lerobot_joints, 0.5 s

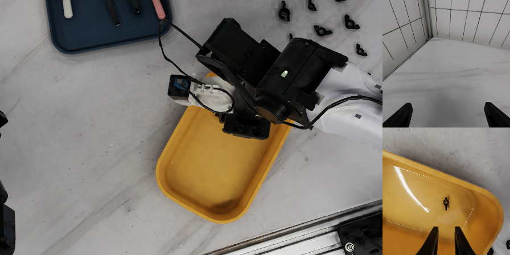R joints 36 97 71 -53 -6 -27, 265 -87 87, 9 18 -98, 90 -44 0, 23. L joints -3 91 24 48 -22 -9, 395 349 99, 89 33 -32, 35 -94 3, 91. Camera 156 8 772, 14 -3 -99, -29 -96 -1
{"right_j1.pos": 35.9, "right_j2.pos": 97.1, "right_j3.pos": 70.8, "right_j4.pos": -53.3, "right_j5.pos": -5.5, "right_j6.pos": -26.5, "right_grip.pos": 25, "left_j1.pos": -2.8, "left_j2.pos": 91.0, "left_j3.pos": 24.0, "left_j4.pos": 47.5, "left_j5.pos": -22.0, "left_j6.pos": -9.0, "left_grip.pos": 100}

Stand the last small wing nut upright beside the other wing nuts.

{"right_j1.pos": 36.0, "right_j2.pos": 99.9, "right_j3.pos": 64.6, "right_j4.pos": -44.2, "right_j5.pos": -5.5, "right_j6.pos": -26.4, "right_grip.pos": 26, "left_j1.pos": -2.8, "left_j2.pos": 91.0, "left_j3.pos": 24.0, "left_j4.pos": 47.5, "left_j5.pos": -22.0, "left_j6.pos": -9.0, "left_grip.pos": 100}
